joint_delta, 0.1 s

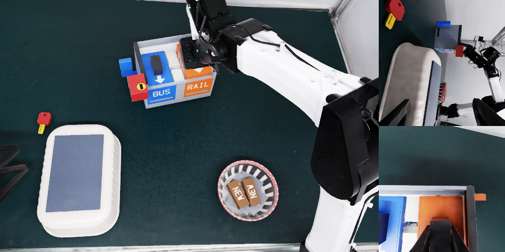R joints 27 115 92 -31 7 11, 476 -88 126, 57 14 -81, 23 -97 -1, 22. L joints 40 84 25 -43 77 11, 221 278 104, 60 -77 -22, 13 -17 98, 77. Camera 1 2 714, 43 -10 -90, -5 -99 9

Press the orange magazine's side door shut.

R501507488519504497478 L500500500500500500501
